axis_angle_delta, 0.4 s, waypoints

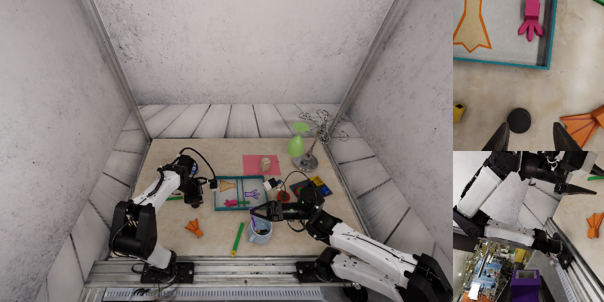R 142 -22 251, 2 100 -8, 36 -8 -93, 23. L 276 191 103, 9 -36 -93, -99 -14 -4, 40. Camera -144 76 886, 67 0 -74, 0 -100 0

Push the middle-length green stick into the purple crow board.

right position: -1.2 2.2 -0.4; rotation: 0.39 0.75 0.53 10.6; gripper: 0.0
left position: 1.3 5.7 -1.0; rotation: 0.94 0.33 -0.12 9.2; gripper: 4.1
